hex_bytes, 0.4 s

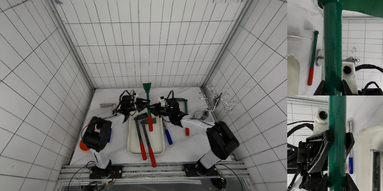R 30 696 462, -89 26 37, 27 96 -2, 22. L 28 698 518, 90 14 42, 13 -99 4, 22. Camera 896, -1 77 64, 100 1 0

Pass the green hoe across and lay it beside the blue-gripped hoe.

82866C7CC9358436EAFFF7F66947E58F780370C52D
